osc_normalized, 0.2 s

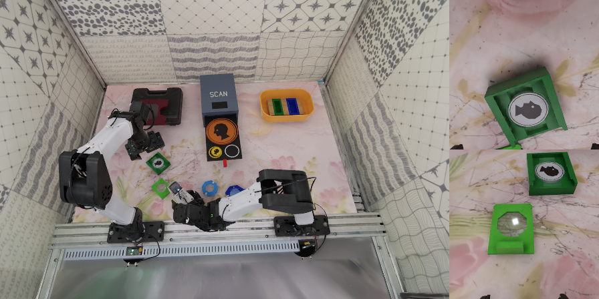R 104 146 67, 60 58 -55, 69 -73 -1, 42. L 288 266 97, 9 -3 -100, 42 -90 6, 87. Camera -187 -10 941, 49 -2 -87, -4 -100 0

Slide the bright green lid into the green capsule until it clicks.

[0.010, 0.066, -0.043, 0.008, -0.013, 0.010, 0.06, 0.008, 0.000, 0.008, 0.006, 0.019, 0.076, -0.96]
